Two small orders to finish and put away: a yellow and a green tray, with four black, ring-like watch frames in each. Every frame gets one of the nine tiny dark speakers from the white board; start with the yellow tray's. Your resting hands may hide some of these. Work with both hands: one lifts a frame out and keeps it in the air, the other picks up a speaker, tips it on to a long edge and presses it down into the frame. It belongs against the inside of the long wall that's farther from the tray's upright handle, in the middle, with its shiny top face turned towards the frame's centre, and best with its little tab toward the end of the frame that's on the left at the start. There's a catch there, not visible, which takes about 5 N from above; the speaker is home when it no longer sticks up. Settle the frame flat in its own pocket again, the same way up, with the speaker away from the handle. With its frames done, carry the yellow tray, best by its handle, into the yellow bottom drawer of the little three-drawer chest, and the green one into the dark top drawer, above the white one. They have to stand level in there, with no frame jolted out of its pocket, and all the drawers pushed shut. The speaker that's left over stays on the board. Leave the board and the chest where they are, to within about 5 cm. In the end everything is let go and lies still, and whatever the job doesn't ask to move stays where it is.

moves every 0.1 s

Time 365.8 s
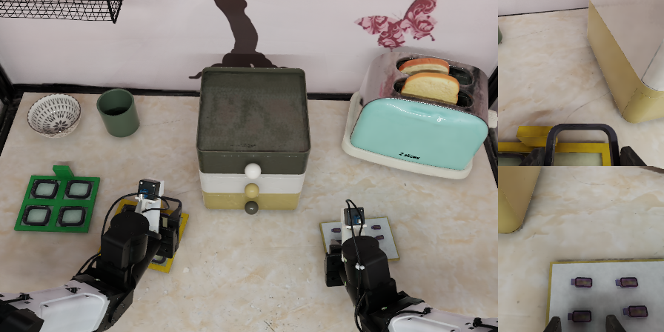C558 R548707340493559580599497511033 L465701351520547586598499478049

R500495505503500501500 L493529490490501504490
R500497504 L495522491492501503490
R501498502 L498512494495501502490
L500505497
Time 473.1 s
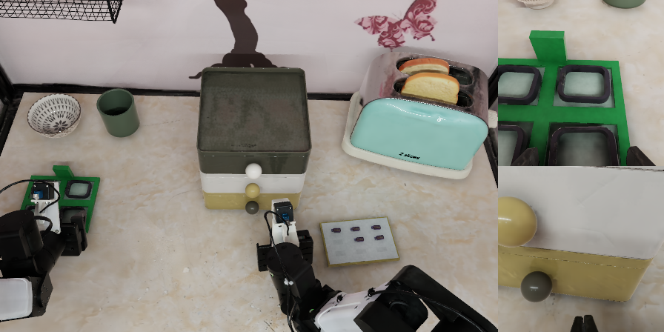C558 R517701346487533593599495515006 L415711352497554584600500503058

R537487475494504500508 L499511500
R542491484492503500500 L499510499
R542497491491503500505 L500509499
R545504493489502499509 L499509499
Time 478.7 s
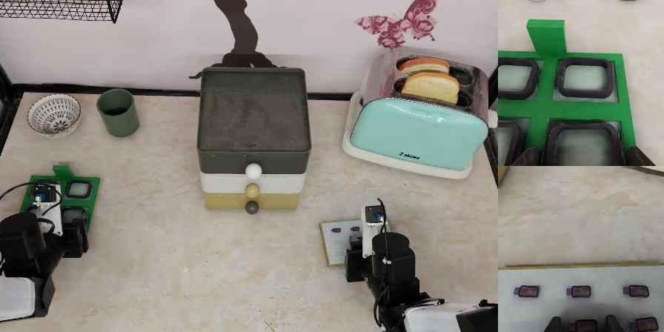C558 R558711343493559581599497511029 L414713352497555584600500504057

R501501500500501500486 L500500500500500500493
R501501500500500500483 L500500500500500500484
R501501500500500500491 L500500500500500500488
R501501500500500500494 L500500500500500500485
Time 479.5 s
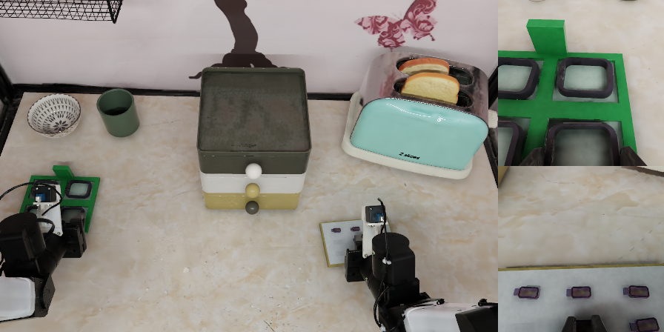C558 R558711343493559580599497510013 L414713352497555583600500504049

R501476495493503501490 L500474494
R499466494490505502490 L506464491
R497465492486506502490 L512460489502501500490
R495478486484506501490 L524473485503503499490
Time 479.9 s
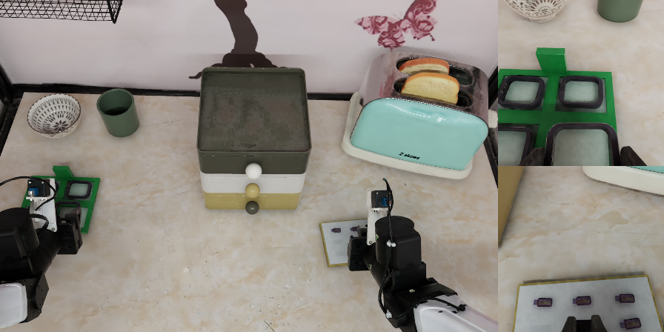C558 R557699344494562578600501507013 L416703350497552585600500503049

R496492482483505500490 L536487483503504499490
R498503481485504499490 L535498484502504499490
R499502483487504499490 L535495487505504499490
R497494489491504500490 L533485492509503499490
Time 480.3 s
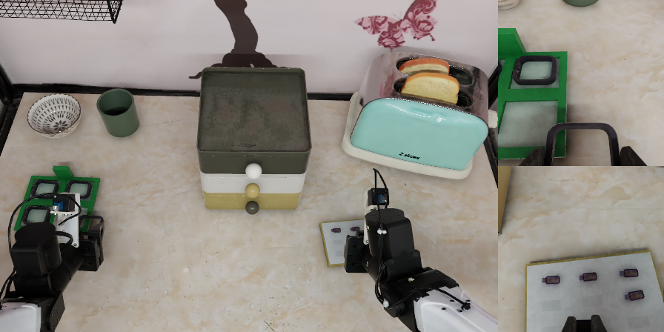C558 R556699339497573568600501503013 L429706343504555583600499496049

R495487493493504501490 L536479494512503499490
R495485494495504501490 L539477495513503498490
R495485493494503501490 L538478495514502498490
R495486492494503501490 L537479495513501497490
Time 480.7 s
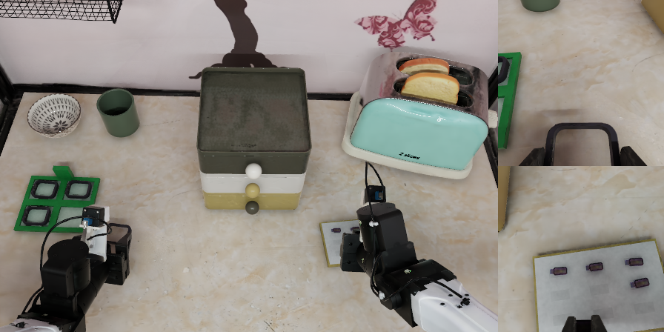C558 R554698338498578563600502500013 L444705338511550586599499487049

R494485493494503501490 L537478495514501497490
R494485493495503501490 L537479495513501497490
R494487492494504500490 L536481494513501497490
R494488492494504500490 L536485494511501497490
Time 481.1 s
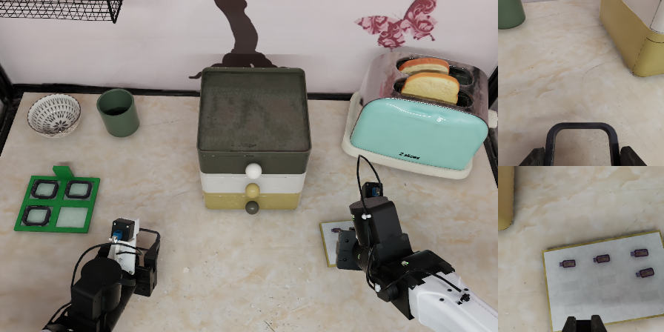C558 R551695337498581559600504497013 L458702334518543589598500480049

R494488492494504500490 L535486493511500496490
R495490491493504500490 L536485493511500496490
R496492491492504500490 L536485493511500496490
R496493490492503499490 L536485493511500496490
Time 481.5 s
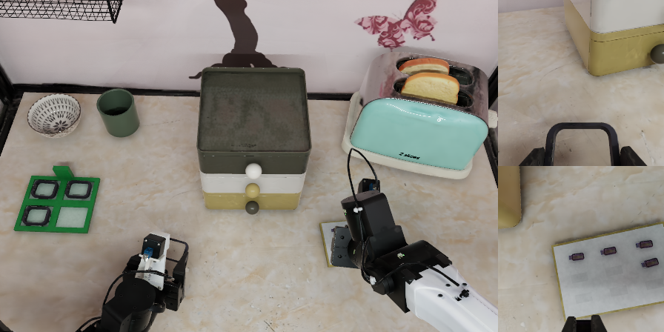C558 R549693335499584555600505494013 L472703329524538589596501474049

R495493490492503499490 L537483495511500495490
R495493490492503499490 L539480496512501494490
R495493490492503500490 L541478498512501493490
R495493490492503500490 L542479497512501493490
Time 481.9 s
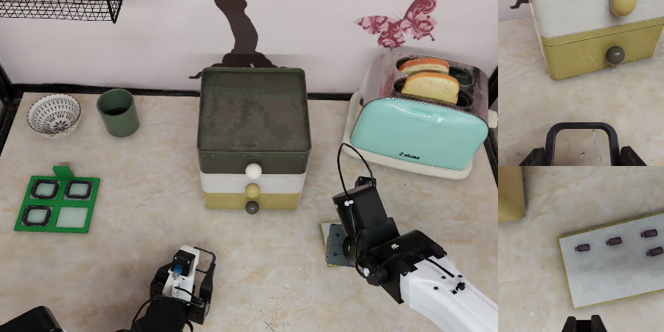C558 R547691334500587550599505491013 L485703325530532590595502468049

R495493490492503500490 L542480496511501493490
R494493490492503500490 L543481494511501494490
R495494490493502500490 L540482494510501494490
R497495491494502500490 L528483498508500495490
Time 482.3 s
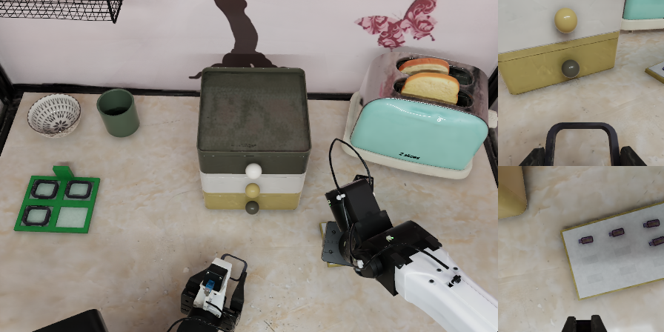C558 R545690333501589545599505488013 L499701321536524590593502463049

R497496491494501500490 L522485499507499496490
R497495492495501500490 L520486499507499496490
R496494493496500500490 L521488498506500497490
R496494494496500500490 L521489497506501498490
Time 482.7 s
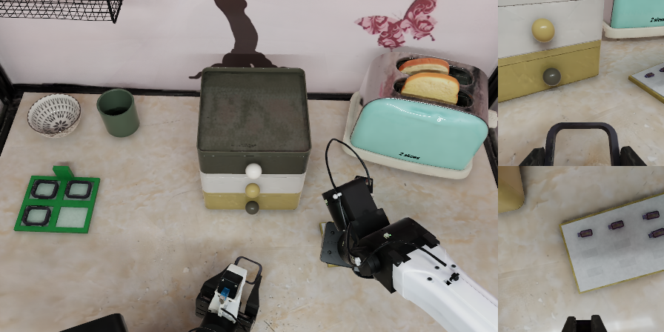C558 R545690332502590543599505486013 L505700320537520591592501462049

R497494495496500500490 L516488499505501498490
R497495495496500500490 L514489500505500498490
R497495495497500500490 L510491501504500498490
R496495494497500500490 L510491500504500498490
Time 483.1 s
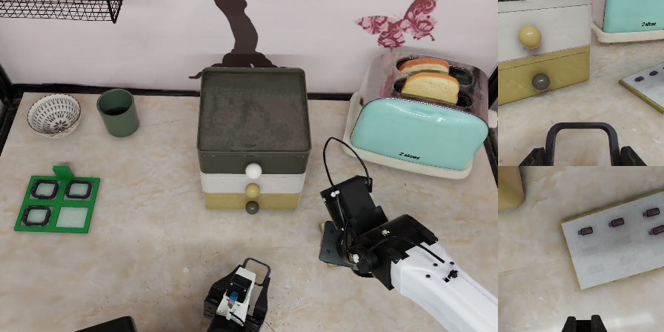C558 R544690331502591541599504485013 L508700319539518590592502460049

R496494494496500500490 L511491500504500498490
R496494495496500501490 L513491499504500498490
R497495494496500501490 L513491499504500498490
R498497494496500500490 L509491500503500498490
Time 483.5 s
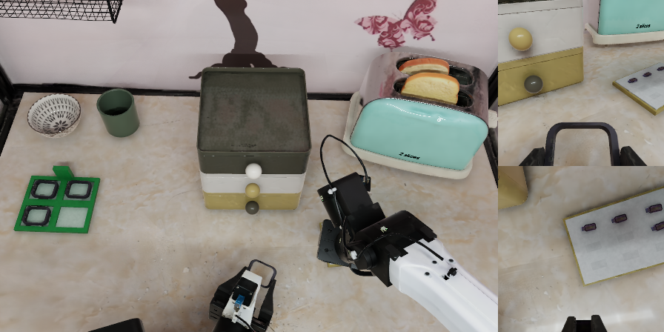C558 R543688331501592539599505485013 L511700318540517590591502460049

R498498495 L506491502503499498490
R498498496 L505492502502499498490
R499498497 L504492502502499498490
R499497497 L504492502
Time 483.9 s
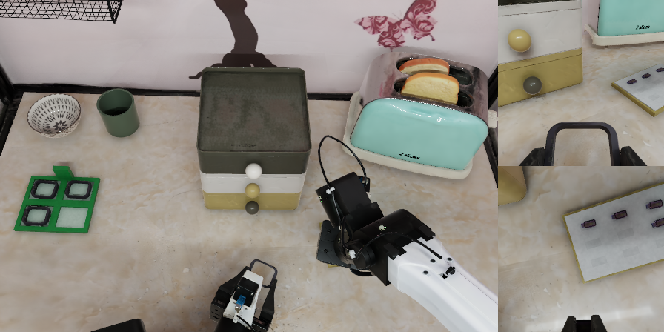C558 R543688330502593538599504485013 L511699318539516590592502460049

R499497498 L504493502
R499497498 L504493501
R499499498 L503495501
L501497500
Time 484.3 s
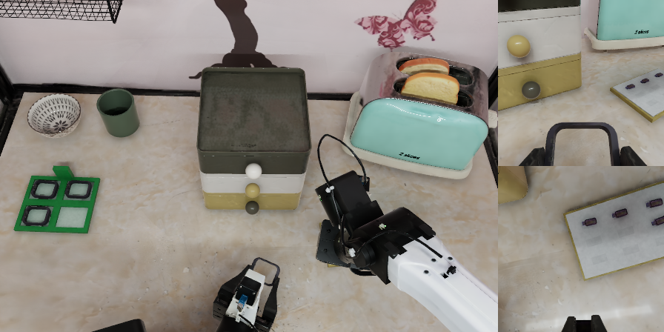C558 R543688330502593537599504485013 L512698319539515591592502460049

hold
hold
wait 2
R492499498496502501490
R485498495491504502490
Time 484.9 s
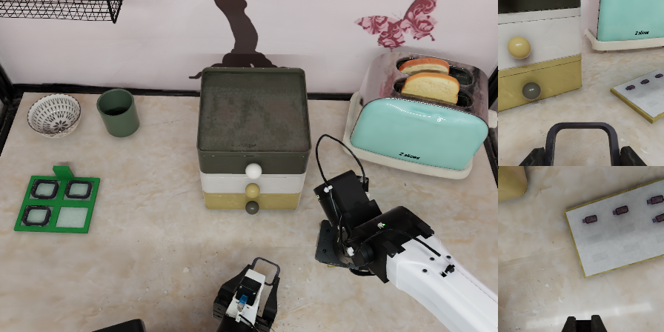C558 R541688330502594535599504484013 L512698319539514591592502460049

R474497490485506504490
R470498484480508504490
R469499478477509504490
R470501475474510504490
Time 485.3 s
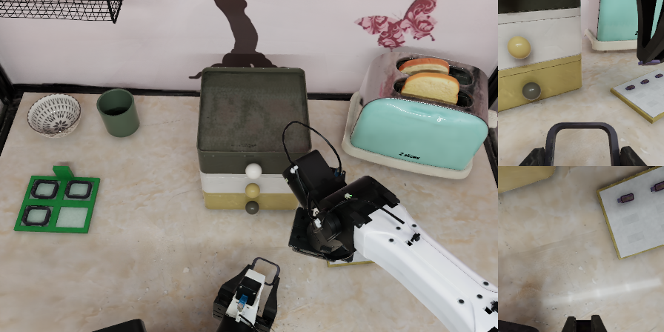C558 R530685330498598520597507478013 L512698319539514591592502460049

R471501472473510504490
R472500472472510504490
R483501475479508502490
R485502475479508501490
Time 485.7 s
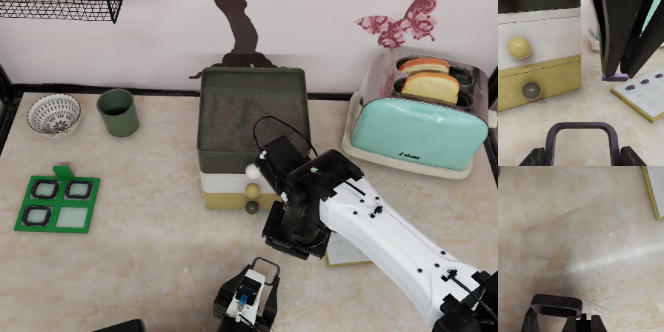C558 R520685327493600500595507469013 L512698319539514591592502460049

R487502476480507501490
R487502482483506501490
R489505484487504500490
R492506485491502499490
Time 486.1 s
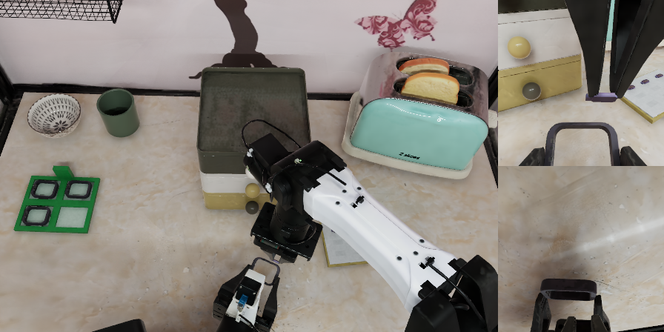C558 R515686324491599488593504464013 L512698319539514591592502460049

R492506488494501498490
R493506491496501498490
R495507494497501498490
R497507495497501499490
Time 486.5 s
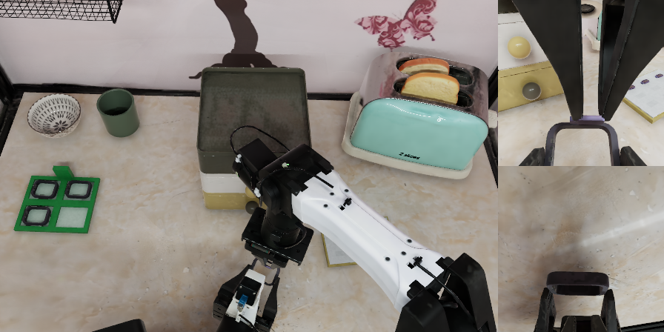C558 R512687322491599486593503463013 L512698319539514591592502460049

R496508497
R495508497
R496508498
R497505498
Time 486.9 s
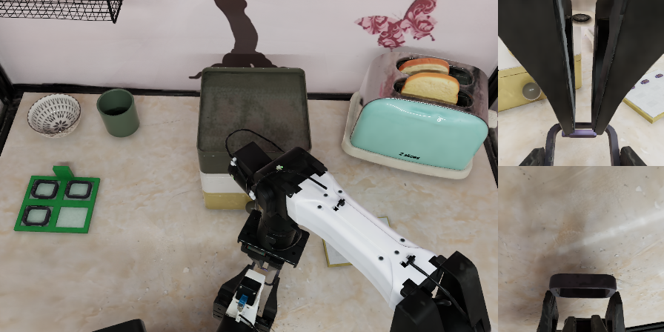C558 R511689322491599485593503463013 L512698319539514591592502460049

R499504499
R500503499
R501503499
R501503498
R501502498
R501502498
R501501499
R501501499
hold
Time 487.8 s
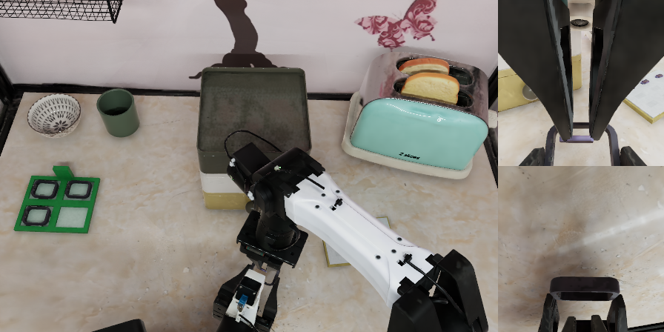C558 R510690322491598485593502463013 L512698319539514591592502460049

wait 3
R500503496
R500506494
R500507494
R499507494
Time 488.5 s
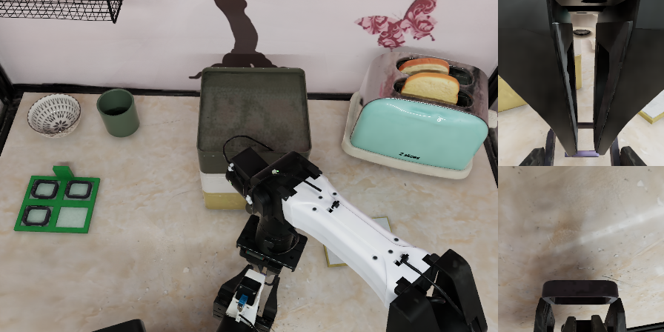C558 R510691320493598483593500463013 L512698319539514591592502460049

R498506496
R498505497
R499505498
R499504500
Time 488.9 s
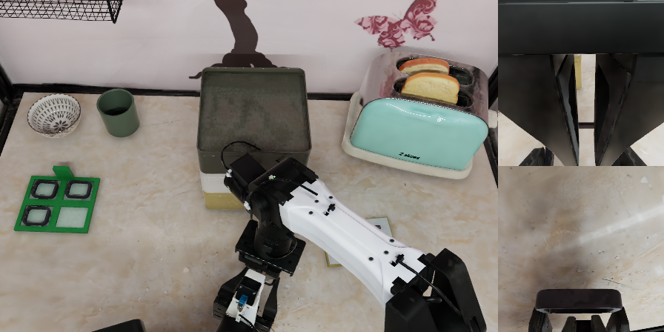C558 R510694319493598483593500463013 L512698319539514591592502460049

R500502500
hold
hold
R500498500
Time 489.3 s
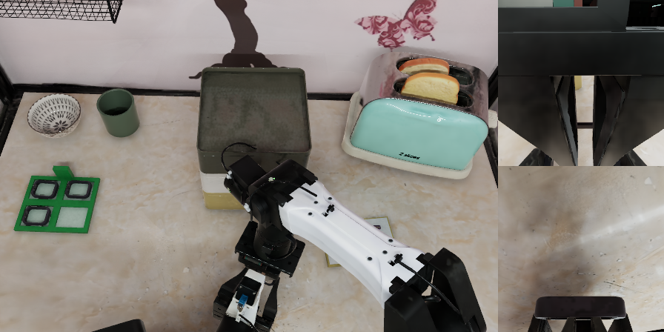C558 R510695319493598483593500463013 L512698319539514591592502460049

R500498500
R500497500
R500495500
R500495500
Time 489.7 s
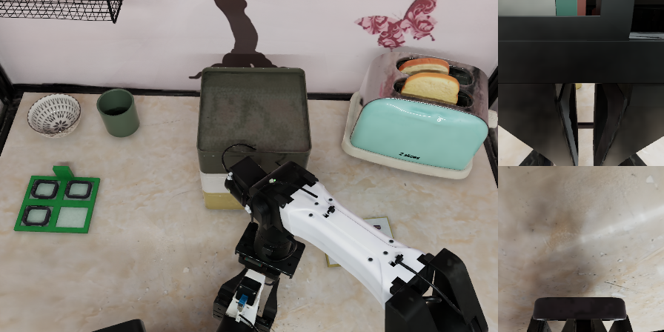C558 R510695319492598483593501463013 L512698319539514591592502460049

R500496500
R500498501
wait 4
R501502501
R501502501
R501503502
R501503502
R501504502
R502505502
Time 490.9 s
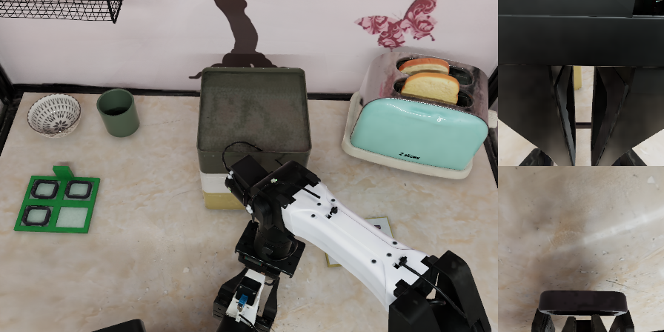C558 R509694319491598484593503463013 L512698319539514591592502460049

R502505503
R502506503
R502507503
R502507503
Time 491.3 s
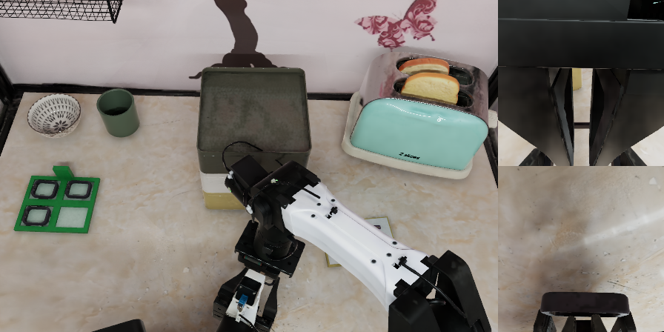C558 R509694320490598485593503463013 L512698319539514591592502460049

R503508503
R503509503
R503510502
R503511503
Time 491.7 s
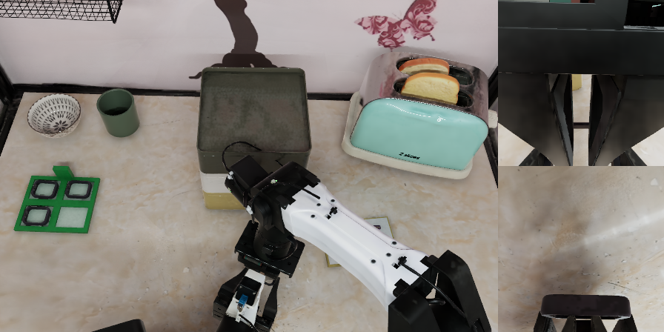C558 R509695320490598485593503463013 L512698319539514591592502460049

R503512504
R503514505
R504516506
R503516506
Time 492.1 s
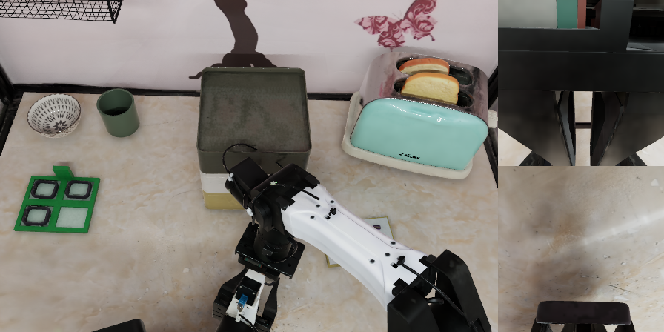C558 R509696320490598485593503463013 L512698319539514591592502460049

R504517507 L500499500
R504518508 L500497499
R504519508 L500496499
R504520509 L500494499501500499490
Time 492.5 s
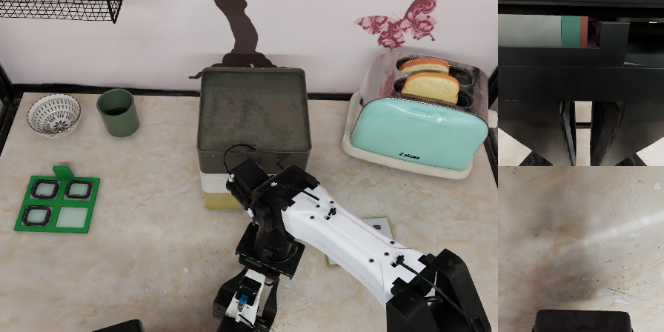C558 R510697320490598485593504463013 L512698319539515591592502460049

R505522510 L500492499
R506522510 L500492499
R507524510 L501489499
R509525511499500497490 L501487499502500497490
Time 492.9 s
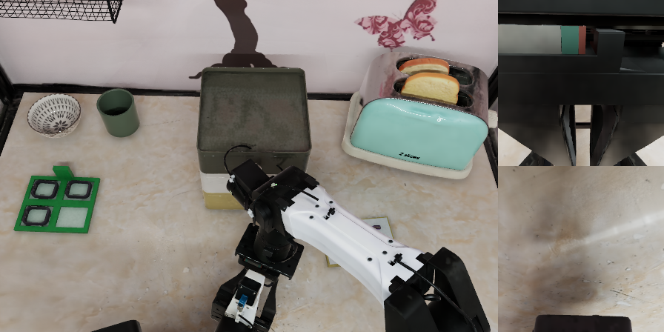C558 R509698320489598484593505464013 L512698318539517591592504460049

R509526512499501496490 L501485499502500496490
R510527514500501496490 L502482499503500495490
R512529515500501495490 L502479499503500494490
R513529516501501495490 L503477499504500493490
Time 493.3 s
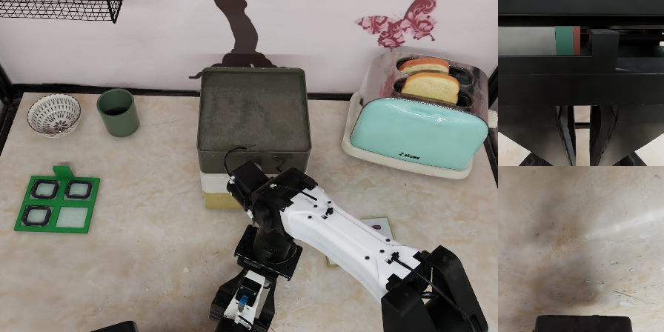C558 R508699319487597482593505464013 L511700318539519590591506460049

R514530518501501495490 L503474499504500492490
R515532519502501494490 L504472499505500491490
R516533520502501493490 L504470500505499490490
R517534522503501493490 L505467500506499489490
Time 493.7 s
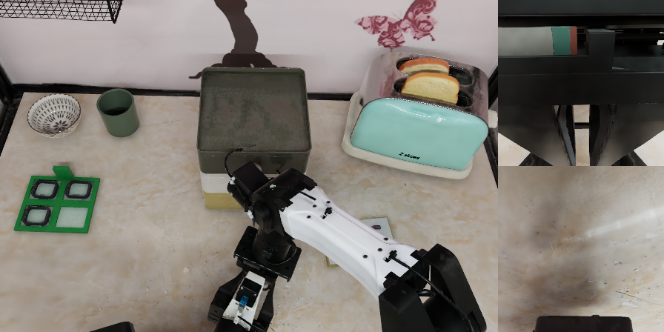C558 R508700319486597480593506464013 L510701317538521590591507459049

R518536523503501492490 L505464500506499488490
R519536524504502492490 L505462500506499487490
R519535524505502492490 L506461500507499487490
R500500500500500500490 L500500500500500500490
